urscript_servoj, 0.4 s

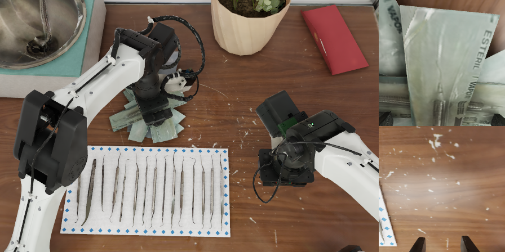R joints 28 81 57 -62 -1 29, 205 -198 88, -1 1 -100, -3 -100 0, 35. L joints -30 136 115 -69 0 37, 403 81 32, 0 0 -100, -92 -40 0, 92. Camera -2 -1 850, 40 -1 -92, -1 -100 1
servoj([0.4812, 1.4188, 0.9924, -1.0882, -0.0185, 0.5123]) # right
rq_move(158) # right
servoj([-0.5169, 2.3663, 2.0029, -1.2012, -0.0046, 0.6428]) # left
rq_move(0) # left

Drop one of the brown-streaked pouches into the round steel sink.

rq_move(157) # right
servoj([-0.5085, 2.3744, 1.9726, -1.1647, -0.0061, 0.6379]) # left
rq_move(220) # left
